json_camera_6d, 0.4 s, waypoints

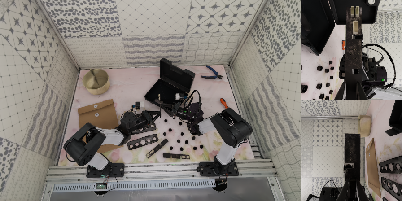R 72 31 941, -90 -35 25, 4 52 85, 11. L 39 74 918, 86 -37 35, 12 -52 -85, 16. Camera 977, -2 -51 -86
{"right": {"position": [0.072, 0.031, 0.941], "rotation": [0.426, -0.783, 0.453, 0.042, 0.518, 0.855], "gripper": 0.011}, "left": {"position": [0.039, 0.074, 0.918], "rotation": [-0.496, -0.769, 0.402, 0.118, -0.519, -0.847], "gripper": 0.016}}

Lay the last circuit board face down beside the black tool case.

{"right": {"position": [0.069, 0.032, 0.937], "rotation": [0.409, -0.793, 0.451, 0.033, 0.507, 0.861], "gripper": 0.000}, "left": {"position": [0.024, 0.073, 0.911], "rotation": [-0.472, -0.783, 0.405, 0.110, -0.508, -0.854], "gripper": 0.056}}
